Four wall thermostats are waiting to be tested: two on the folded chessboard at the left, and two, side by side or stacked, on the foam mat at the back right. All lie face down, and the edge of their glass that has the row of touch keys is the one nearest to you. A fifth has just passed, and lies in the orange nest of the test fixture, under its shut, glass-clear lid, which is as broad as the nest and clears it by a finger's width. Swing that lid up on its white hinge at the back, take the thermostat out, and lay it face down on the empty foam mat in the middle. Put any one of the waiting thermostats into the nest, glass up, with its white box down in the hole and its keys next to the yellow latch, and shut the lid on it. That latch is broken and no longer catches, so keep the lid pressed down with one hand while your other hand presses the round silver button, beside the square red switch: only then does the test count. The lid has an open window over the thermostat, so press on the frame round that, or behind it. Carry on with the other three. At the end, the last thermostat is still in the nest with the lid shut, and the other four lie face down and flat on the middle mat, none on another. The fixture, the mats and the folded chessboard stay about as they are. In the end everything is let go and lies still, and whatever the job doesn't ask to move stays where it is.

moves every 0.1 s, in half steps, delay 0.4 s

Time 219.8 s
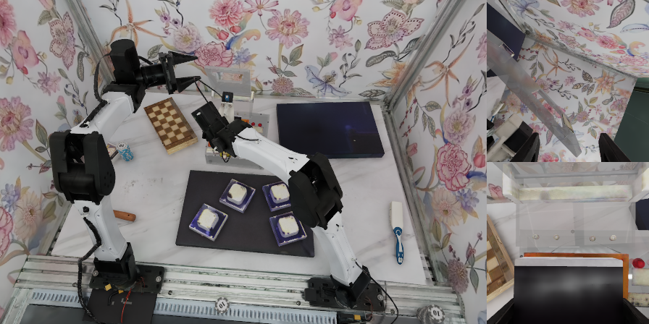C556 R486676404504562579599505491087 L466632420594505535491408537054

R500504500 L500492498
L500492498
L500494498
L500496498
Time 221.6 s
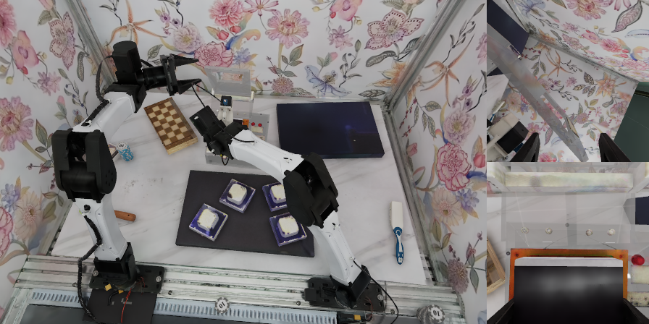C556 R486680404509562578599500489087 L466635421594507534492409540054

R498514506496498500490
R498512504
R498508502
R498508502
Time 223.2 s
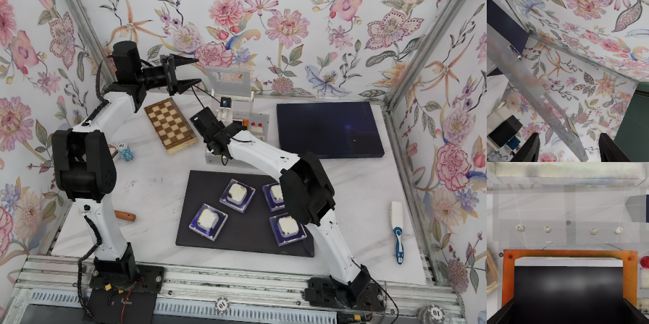C556 R486683405510562578599499489087 L466635421594507534492409540054

R504506498
R504506496
R504506496
R504486498502500502500
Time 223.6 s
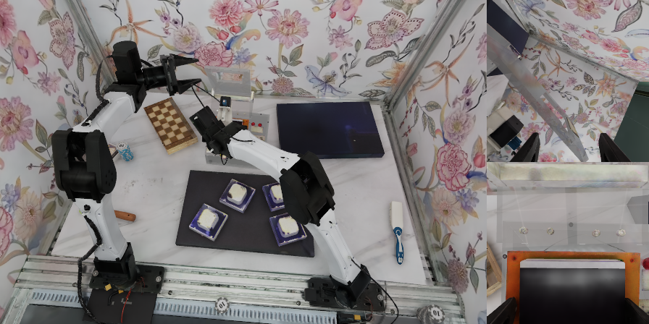C556 R485682406509562578599500489093 L466635421594507534492409540054

R502464498504500506500
R502444498509500507500
R502424500511502511500
R522422478507500512500 L516500497
R543420455505498514500 L532500496
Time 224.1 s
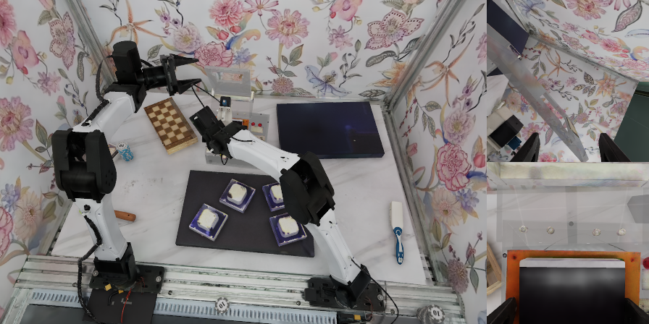C556 R485683405508563577599500489093 L466635421594507534492409540054

R556426442501498514500 L542500495
R567444451501498514500 L548500494
R570468465499498516500 L546502495
R576492470497498512500 L538502497
R576502474495498512500 L521508490500494500488
R572498477497496514500 L509516483504494502488
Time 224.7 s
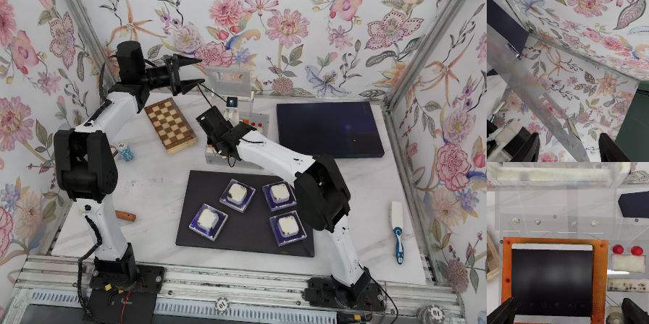C556 R494675397505565576600503491093 L472634420594507533493408539054

R568494477499494514500 L500522478506496504494
R568492477501494514500 L500534466515498507500
R568494477501492512500 L497544458523498508500
R565496479501492512500 L494552452525500510500
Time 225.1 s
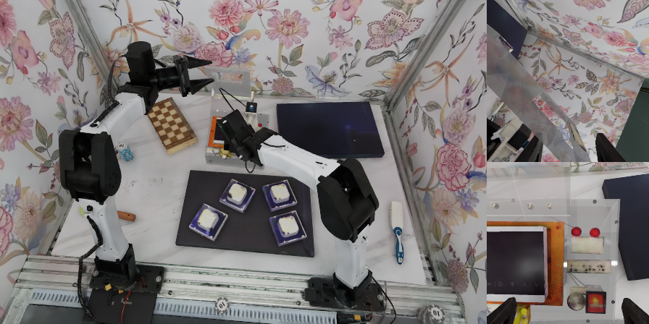C556 R508680391504571570599505490093 L476635418594506533493408537043

R539488487503492510500 L494560452531500512495
R514480497507492508500 L494570452537500513495
R496476502509494507500 L497562460533500512500
R496478500508496505460 L496566466535500511500
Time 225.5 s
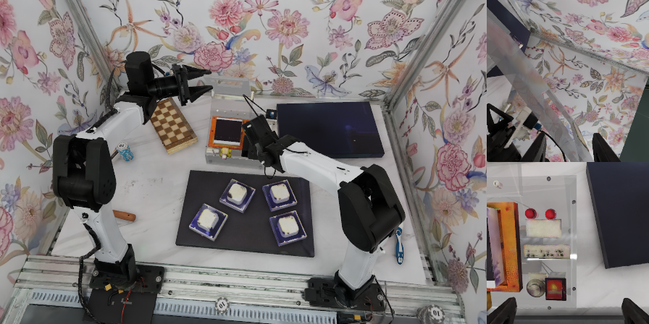C556 R519684387501574567599508490093 L475639412594507534496405531043

R498480498508496503460 L496568470539500513500
R500480498508498503460 L496560474535500511500
R500480500506498504460 L497568480537500511490
R500484502504500504460 L495574484541502513490
